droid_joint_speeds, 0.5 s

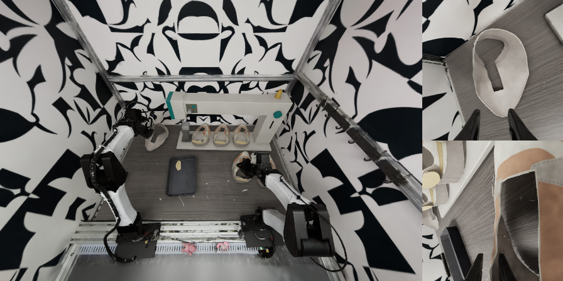R joints -4 67 29 -14 -29 48, 289 -244 86, 57 43 -70, -42 -57 -70, 16. L joints 3 116 103 -38 -2 37, 536 323 167, 60 5 -80, -45 -81 -38, 31. Camera -71 -41 802, 62 -5 -78, -7 -100 1

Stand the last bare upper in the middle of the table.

[0.00, -0.01, 0.00, 0.01, 0.00, 0.00, 0.82, 0.05, 0.21, 0.36, -0.15, 0.00, -0.05, 0.67]
